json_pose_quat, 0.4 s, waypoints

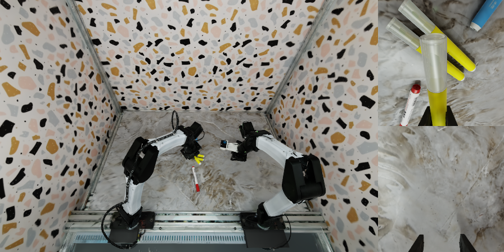R 305 -204 95, 14 28 -95, 96 -28 6, 38. L 310 11 78, 3 -27 -96, 54 -80 24, 14. Camera -133 53 875, 64 -1 -77, 0 -100 1
{"right": {"position": [0.305, -0.204, 0.095], "rotation": [0.072, -0.788, -0.594, -0.144], "gripper": 0.038}, "left": {"position": [0.310, 0.011, 0.078], "rotation": [0.133, 0.950, 0.283, -0.022], "gripper": 0.014}}

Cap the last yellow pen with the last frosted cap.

{"right": {"position": [0.298, -0.220, 0.092], "rotation": [0.080, -0.810, -0.571, -0.106], "gripper": 0.039}, "left": {"position": [0.314, 0.012, 0.048], "rotation": [0.036, 0.793, 0.608, -0.035], "gripper": 0.000}}
